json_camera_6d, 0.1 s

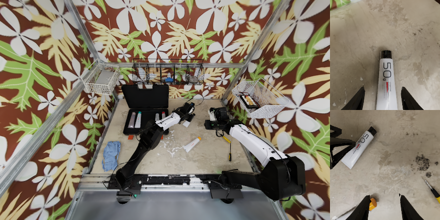R 320 110 753, -4 14 99, 100 2 4, 43. L 212 51 887, 50 6 86, 75 46 -47, 55. Camera 797, 0 -63 -78
{"right": {"position": [0.320, 0.110, 0.753], "rotation": [0.010, -0.990, 0.139, 0.999, 0.016, 0.040], "gripper": 0.043}, "left": {"position": [0.212, 0.051, 0.887], "rotation": [0.423, -0.888, -0.182, 0.753, 0.456, -0.474], "gripper": 0.055}}

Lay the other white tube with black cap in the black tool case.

{"right": {"position": [0.321, 0.121, 0.751], "rotation": [0.002, -0.985, 0.172, 0.999, 0.010, 0.049], "gripper": 0.044}, "left": {"position": [0.228, 0.044, 0.887], "rotation": [0.415, -0.883, -0.220, 0.738, 0.468, -0.486], "gripper": 0.055}}
